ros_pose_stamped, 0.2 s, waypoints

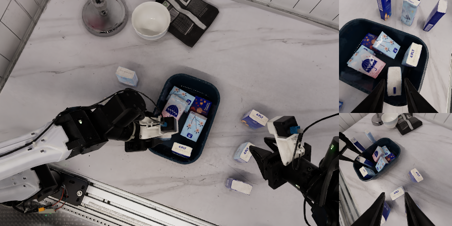R 265 -182 164, 38 57 -72, 72 -68 -16, 38. L 223 61 80, 22 -59 -78, -93 -37 1, 40. Camera 145 0 751, 20 7 -98, 34 -94 0
right_pose: {position: {x: 0.2653, y: -0.1819, z: 0.1642}, orientation: {x: -0.864, y: -0.341, z: -0.305, w: 0.211}}
right_gripper: {position: 0.0382}
left_pose: {position: {x: 0.2228, y: 0.0610, z: 0.0801}, orientation: {x: 0.780, y: -0.529, z: 0.273, w: 0.193}}
left_gripper: {position: 0.0400}

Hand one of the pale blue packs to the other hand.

right_pose: {position: {x: 0.2651, y: -0.1821, z: 0.1642}, orientation: {x: -0.864, y: -0.341, z: -0.305, w: 0.211}}
right_gripper: {position: 0.0390}
left_pose: {position: {x: 0.2270, y: 0.0536, z: 0.0709}, orientation: {x: 0.781, y: -0.528, z: 0.276, w: 0.189}}
left_gripper: {position: 0.0411}
